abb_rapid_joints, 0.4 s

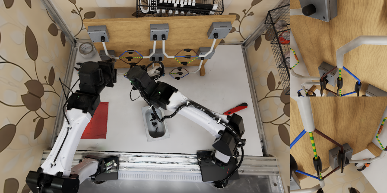R joints 51 113 102 -22 27 117, 410 92 257, 81 31 -50, -52 0 -85, 27. L joints -15 80 69 -20 6 -96, 419 177 284, 81 -32 -49, 51 -2 86, 47. Camera 66 55 886, 32 -1 -95, -6 -100 -1
T_ROB_R: MoveAbsJ [51.5,113.2,102.4,-22.0,27.1,116.6], vmax, fine, tool0;
T_ROB_R: g_MoveTo 26.7;
T_ROB_L: MoveAbsJ [-15.2,79.6,69.3,-19.6,5.9,-96.4], vmax, fine, tool0;
T_ROB_L: g_MoveTo 46.8;

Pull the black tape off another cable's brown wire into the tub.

T_ROB_R: g_MoveTo 27.0;
T_ROB_L: MoveAbsJ [-14.5,81.0,70.3,-19.7,5.5,-96.6], vmax, fine, tool0;
T_ROB_L: g_MoveTo 45.5;
